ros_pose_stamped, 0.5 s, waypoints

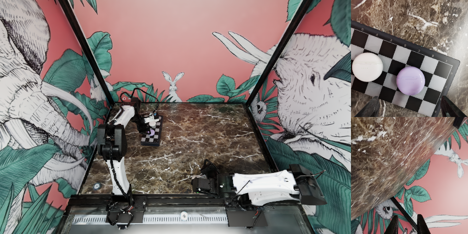R 168 -120 141, 86 0 -51, 40 63 67, 21. L 416 232 105, 10 -35 -93, -96 -29 0, 73. Camera -121 62 880, 63 -1 -77, -1 -100 1
right_pose: {position: {x: 0.1677, y: -0.1199, z: 0.1411}, orientation: {x: 0.374, y: 0.783, z: 0.213, w: 0.449}}
right_gripper: {position: 0.0212}
left_pose: {position: {x: 0.4161, y: 0.2321, z: 0.1047}, orientation: {x: 0.788, y: -0.587, z: 0.148, w: 0.113}}
left_gripper: {position: 0.0729}

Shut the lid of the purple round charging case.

right_pose: {position: {x: 0.1677, y: -0.1199, z: 0.1411}, orientation: {x: 0.374, y: 0.782, z: 0.213, w: 0.449}}
right_gripper: {position: 0.0209}
left_pose: {position: {x: 0.3883, y: 0.2480, z: 0.1495}, orientation: {x: 0.787, y: -0.589, z: 0.144, w: 0.117}}
left_gripper: {position: 0.0737}
